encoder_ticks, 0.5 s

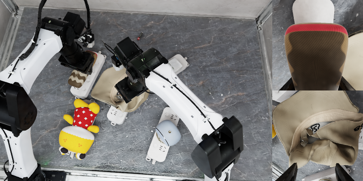R joints 40 116 107 -72 -7 1, 314 -12 140, 4 20 -98, 65 -75 -12, 65. L joints -14 126 112 -76 5 5, 411 184 89, -4 -9 -100, -33 -94 10, 62. Camera 60 -44 841, 34 2 -94, 6 -100 0
2506,3373,3271,1232,1970,2054,65,1887,3479,3319,1182,2105,2109,62

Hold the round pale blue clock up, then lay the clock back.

2498,3090,3088,1078,2034,2098,88,1885,3496,3258,1258,2110,2098,56
